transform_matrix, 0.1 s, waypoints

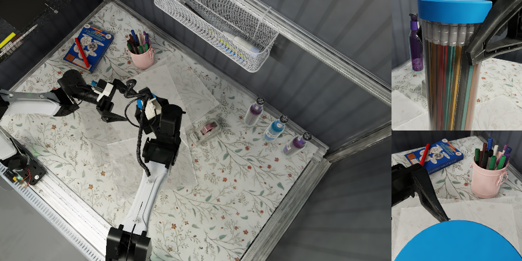R 430 -1 241, 34 84 -42, 93 -38 -2, 59. L 394 66 187, 36 -93 -4, -93 -36 5, 90. Camera 244 -343 1120, 23 18 -96, 62 -78 0
right matrix: 0.174 0.925 0.338 0.430 0.378 -0.379 0.844 -0.001 0.909 -0.019 -0.416 0.241; gripper: 0.059
left matrix: 0.061 -0.931 0.359 0.394 -0.020 -0.361 -0.932 0.066 0.998 0.050 -0.041 0.187; gripper: 0.090

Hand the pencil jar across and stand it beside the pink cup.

right matrix: 0.178 0.923 0.342 0.430 0.382 -0.385 0.840 -0.001 0.907 -0.019 -0.421 0.240; gripper: 0.018
left matrix: 0.019 -0.928 0.373 0.401 -0.024 -0.373 -0.927 0.060 1.000 0.009 -0.029 0.190; gripper: 0.091
